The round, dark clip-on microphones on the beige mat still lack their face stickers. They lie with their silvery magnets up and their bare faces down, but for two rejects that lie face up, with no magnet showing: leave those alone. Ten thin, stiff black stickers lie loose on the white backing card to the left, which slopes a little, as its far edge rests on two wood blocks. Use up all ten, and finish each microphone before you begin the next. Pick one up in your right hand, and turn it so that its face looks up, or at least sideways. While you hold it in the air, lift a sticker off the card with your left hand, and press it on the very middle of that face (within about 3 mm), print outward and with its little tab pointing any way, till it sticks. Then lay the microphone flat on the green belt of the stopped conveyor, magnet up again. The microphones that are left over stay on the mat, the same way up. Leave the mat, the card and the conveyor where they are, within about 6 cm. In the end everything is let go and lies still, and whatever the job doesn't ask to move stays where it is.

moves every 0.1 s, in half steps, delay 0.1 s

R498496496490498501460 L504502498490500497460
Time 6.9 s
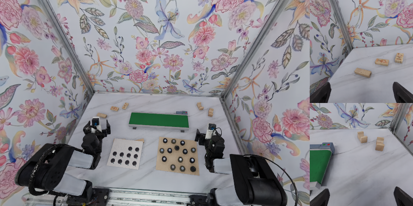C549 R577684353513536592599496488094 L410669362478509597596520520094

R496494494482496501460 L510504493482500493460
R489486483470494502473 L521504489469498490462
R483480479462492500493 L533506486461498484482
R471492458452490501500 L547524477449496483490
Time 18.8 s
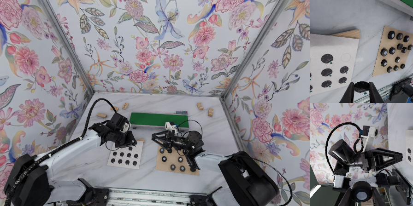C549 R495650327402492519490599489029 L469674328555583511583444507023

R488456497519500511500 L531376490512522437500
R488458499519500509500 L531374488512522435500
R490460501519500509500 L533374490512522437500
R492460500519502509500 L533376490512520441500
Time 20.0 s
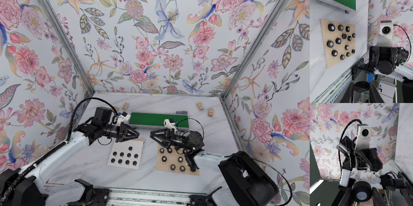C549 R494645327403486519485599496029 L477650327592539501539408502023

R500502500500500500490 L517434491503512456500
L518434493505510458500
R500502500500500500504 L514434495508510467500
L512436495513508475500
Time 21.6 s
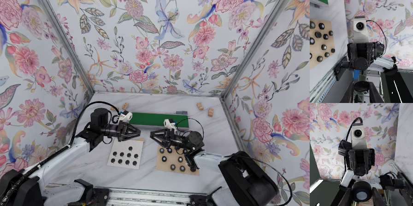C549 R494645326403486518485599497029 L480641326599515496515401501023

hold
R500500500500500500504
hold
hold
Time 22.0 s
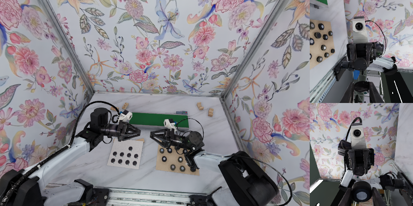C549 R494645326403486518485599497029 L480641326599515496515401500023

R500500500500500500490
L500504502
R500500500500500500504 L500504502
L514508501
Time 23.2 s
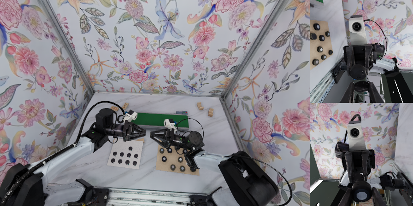C549 R494645326403486518485599497029 L487641326599514495514401500023

R500500500500500500504 L514516503
L514516501
L508516502
R500500500500500500490 L504514504
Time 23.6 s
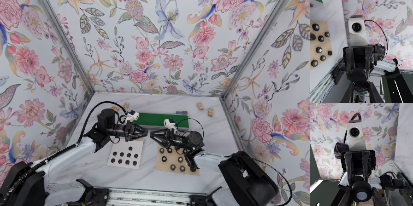C549 R494645326403486518485599497029 L489641326599514495514401500023

L502514502
R500500500500500500504 L502514502
L502514500
L500516500
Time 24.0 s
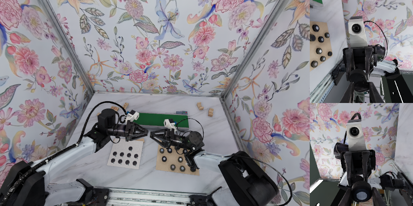C549 R494645326403486518485599497029 L489641327599514496514401500023

R500500500500500500490 L500514498
L500512498
R500500500500500500504 L500506498
hold
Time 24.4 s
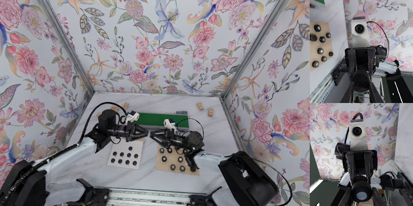C549 R494645326403486518485599497029 L489643326599515496515401501023

hold
R500500500500500500490 L502502500
hold
R500500500500500500504 L504502500
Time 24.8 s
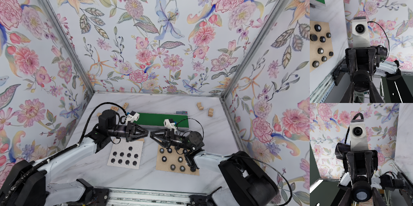C549 R494645326403486518485599497029 L489643326599515496515401501023

L506502500
L508502500
R500500500500500500490 L510502499
L512502501
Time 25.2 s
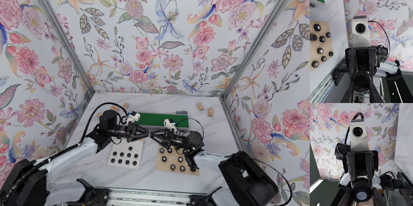C549 R494645326403486518485599497029 L490643326599515496515401501023

R500500500500500500504 L514502501
L518502503
L522502503
R500498498500500500490 L520502501
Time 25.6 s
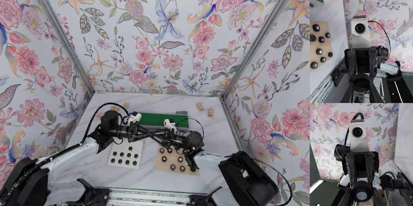C549 R494645327403486520485599496029 L492644327599515497515401500023

R498498494 L518502497
R496498492500496500504 L510502495
R495498490 L502500492
R495498488 L502500492
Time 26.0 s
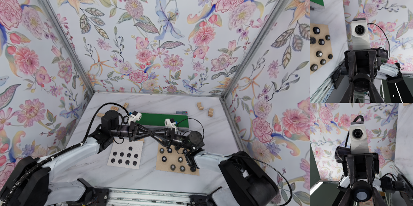C549 R494645328403486521485599496029 L492644327599515498515401500023

R495498488502494500490 L500500492
R495498488 L499500490
R495498490502494500504 L499500490
R495498490 L499500490498504502520
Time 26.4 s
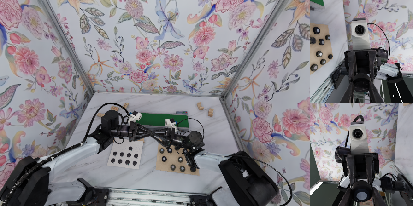C549 R494645328403486521485599496029 L492644327599515498515401500023

R496498492 L499500490498504502520
R496500492500496500490 L500498492500504500513
R496502494 L502490494
R496502496498498500504 L502490494
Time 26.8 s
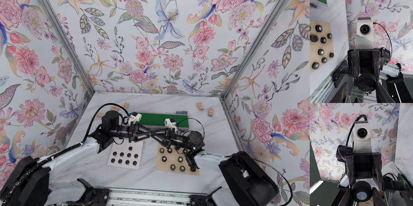C549 R494644328403485520485599497029 L492645327599516498516401503043

R496502496 L502490496
R496502496 L500490496
R498504498498498498490 L498490496
R498504498 L490490497
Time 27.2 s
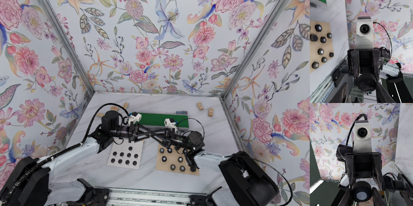C549 R494644327403485520484599497029 L492645327599516497516401502043

R498504498498500498504 L486488499
L486488501
R502504504 L484490503
R509500513500506500490 L480492505
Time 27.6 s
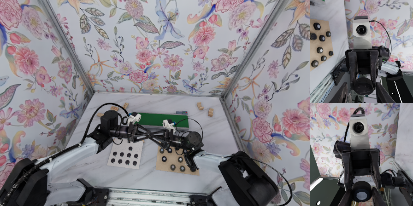C549 R492645324402487515486599495029 L491644325599515495515401501043

R513496517502508502490 L476494505
R511494513502508502504 L476496507
R509494511502506502500 L478496505
R507494510502506502500 L482500505
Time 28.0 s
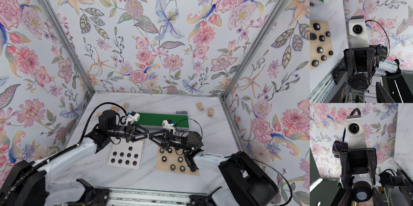C549 R493645325402487516486599495029 L489643325599515495515401500043

R504496508502504502490 L486500505
R502496506 L488500505
R502496502502502502504 L490500505
L490500507
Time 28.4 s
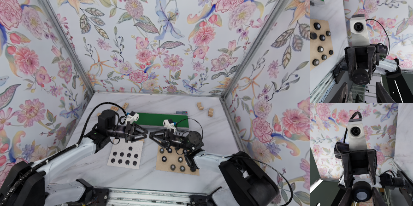C549 R493645326402487518486599495029 L488643325599515495515401500043

L490500507
R500498500502500502490 L492500504
L496500502
R500502500500500500504
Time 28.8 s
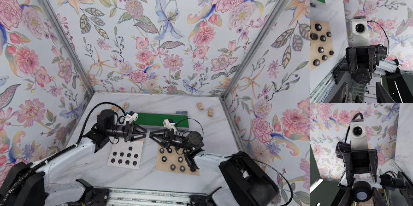C549 R493644326403485518485599497029 L487642326599515496515401500043

R500504500
R500506500
R500506500498500498490
R500506500
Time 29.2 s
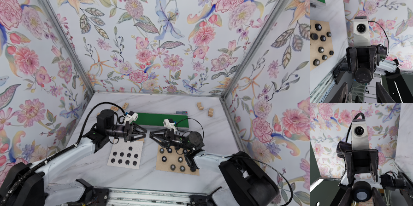C549 R493644326403485518485599497030 L487643326599515496515401501043

R504508502501498490504 L496502500502500508493
R508510502507498482500 L492504500505498516493
R518512505514496467500 L486502501510496525500
R522510505519492457490 L480496505514492531500
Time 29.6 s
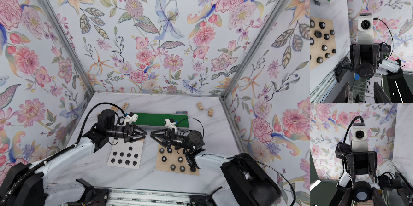C549 R495645327402489519489599499029 L486644325598519495519402501037

R533522514517490447490 L472510506516490537500
R539544516510488441504 L466530502513488543500
R548568523502488438500 L464554498507488546500
R553580523496486436500 L462564496507486548500
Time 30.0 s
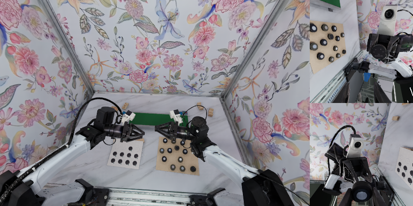C549 R502642335403511522514598516029 L482646325593537500537407495037

R557582523494484438500 L464566494507488546500
R559586522490484442500 L468566494507488544500
R549580507487486455500 L476556495506490536500
R548576505485486455500 L478560493502492534500
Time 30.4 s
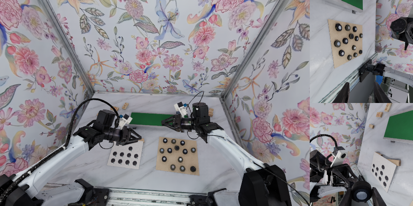C549 R511648346409536522540589520029 L477655324584554506554416496037

R549566511487488455500 L475570491500490536500
R543550513490488463490 L480564493500492532500
R549554517490490461490 L479568491500492534500
R549556517485490459504 L480568493500490536500
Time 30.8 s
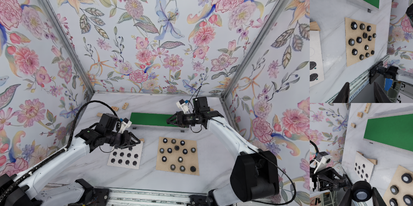C549 R518654351417552520556580521030 L475662322577563508564423497037

R543550515486492463500 L480564495500490534500
R545552519486492463490 L480568495498490534500
R549556519484492461490 L478572497496488536500
R543550517484494465504 L480570497494488534500
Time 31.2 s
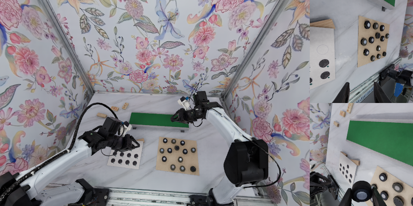C549 R525659359429567519570568522030 L473669321567573510574432498037

R545554519484494463500 L480574497492488537500
R547558517483494459490 L480576497492486539500
R541550516484494465490 L480570497494488534500
R545558515484494463504 L480574495494488536500
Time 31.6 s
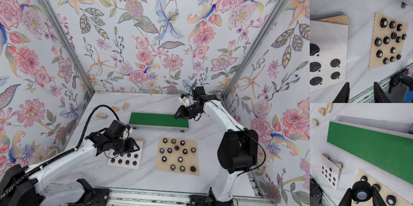C549 R532666369445581519583551524030 L472680319554583510584445501037

R549562515482494461500 L478574499496486536500
R543556513482494465490 L482566499496488534500
R543564513484494463490 L482562503498486534500
R543568509484494461504 L484554507500486534500
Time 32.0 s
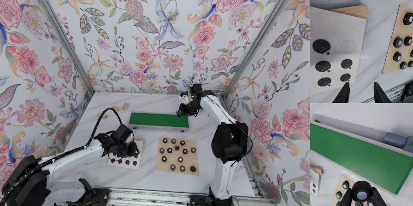C549 R538672376459589518590536525030 L470688318543590508590457504037

R536564506484494465500 L486548507500488532500
R530564502484494465490 L489538509500488532500
R526558494484494465490 L491526513502488532500
R517552489486494467504 L495516514502488530500
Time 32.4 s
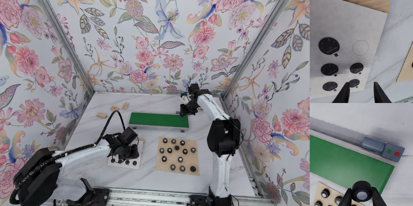C549 R545679382476595517595519526030 L469695317530595507595470507037

R507542484486494475500 L493512512502490526500
R501538480487494479490 L487512509502490528500
R499536480489496481490 L484512505500490530500
R497536482489496483504 L486512505500490532500
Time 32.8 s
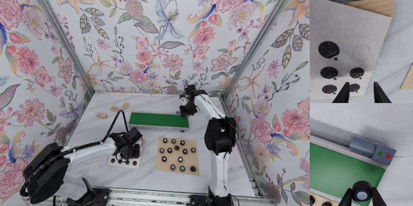C549 R547684383488598516596507527030 L470696318521597508597478509037

R493534482489496487500 L486510505502490528500
R493540480487496491490 L484510503502490530500
R493544478486498495490 L482510501502492530500
R493540476486498497504 L484508503502492526500
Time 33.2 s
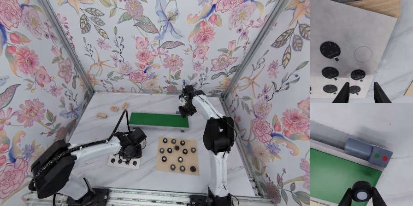C549 R548685384495598518596500528030 L470698319511599508599488511037

R490540473484498499500 L482506503501492522500
R490542471484498499490 L482504503501494518500
R488542469482498501490 L486504503501494514500
R488540467482498501504 L488504501501496514500
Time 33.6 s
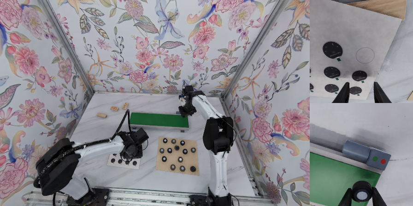C549 R548686385495598519596499528030 L469698319507599508599492512037

R488536467482498501500 L488504501501496514500
R488534467482498501490 L490504501501496510500
R488534467482498501490 L490502501500498508500
R488534467482498501504 L494500500
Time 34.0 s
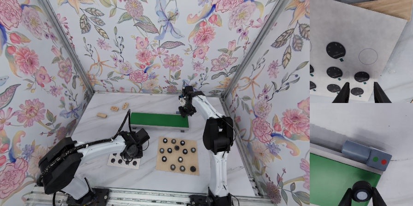C549 R548687385495598519596499528030 L468698319503600508599496513037

R490530469484498501500
R490522473486498501490
R495510482492498500490
R497500490496500500504
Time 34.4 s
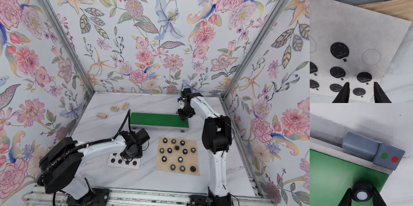C549 R547691382496599513596500529030 L468698319501600509599498514037

R500498494
R500498494498500500490
R500498494
R500498494498500500504
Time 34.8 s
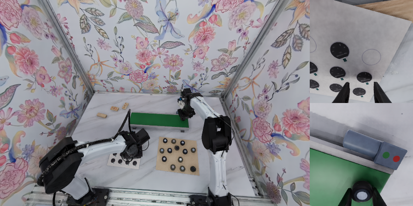C549 R547691382496599513596500529030 L468698319501600509599498514037

R500498494
R500498496498500500490
hold
R498502498498500502504 L504502502
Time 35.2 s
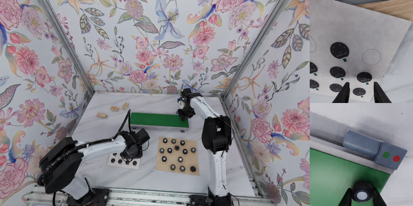C549 R547691382496599513596500529030 L468698319501600509599498514037

R498506498 L506506502
R500506498500500500490 L506506504
R500506498 L506506504
R500506498498500500514 L506504506
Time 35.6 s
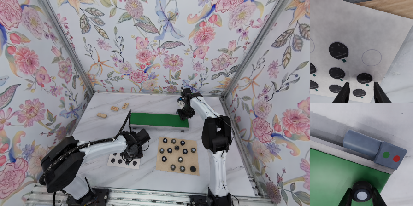C549 R547691382496599513596500529030 L468699319500600508599499514037

R500504496498500500512 L508502505
R500492494498502500508 L506502506
R500480500 L506502504
R505462492506506500500 L506502504
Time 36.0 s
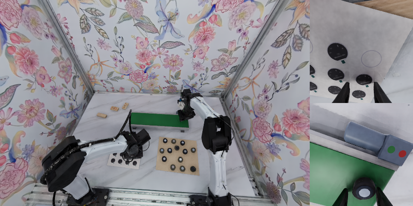C549 R547692379496600508596501529041 L468700319500600508599499514037

R509446481508508502500 L504504504
R514434461510510501500 L504504502
R517418449514510501500 L502504502
R514424467516508501500 L500504500
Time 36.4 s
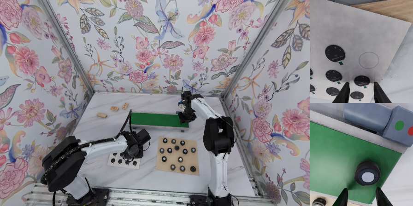C549 R548690372497600504596502527041 L469700319501600509599498514037

R516438467518508501500 L500504498
R518456461516508501500 L498504498
R523466445512508499500 L498504498
R523464449518510501500 L498506498
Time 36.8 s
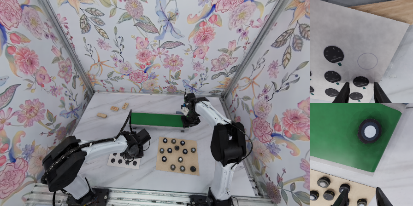C549 R550685357497600502597503524041 L469700320501600509599497514037

R523466454522510501500 L496506496
R525476452522510501500 L496506496
R525490456520510501500 L496506496
R526502458520510501500 L496506496
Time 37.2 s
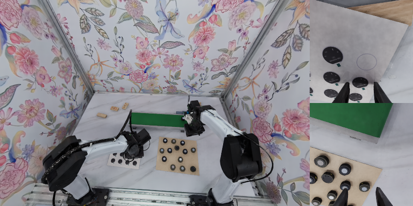C549 R552684345496600503597503522041 L469700320501600509599497514037

R524510460520510499500 L496506496
R524522470520512499500 L494508496
R521526483522512501500 L496506496
R516518505522512501500 L498504498
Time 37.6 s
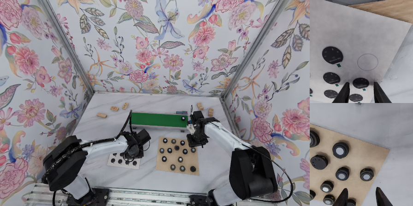C549 R554689331497600502598503520041 L469701320501600509599498514037

R513516519522512501500
R512514529522512501500 L500502502
R510510529522510499500
R510508529520510499500
